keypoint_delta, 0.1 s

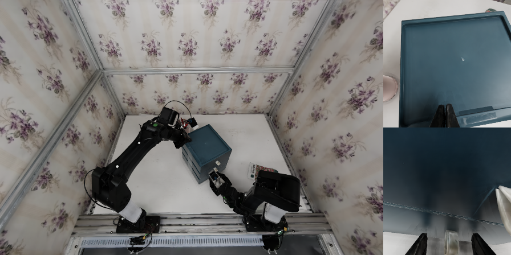R 122 849 360, -37 39 84, 80 -33 50, 47. L -13 638 460, 65 72 26, 38 -2 -92, 0. Camera 889, 0 76 65, 100 0 0

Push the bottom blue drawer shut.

R496494502490493500499493504 L500500500
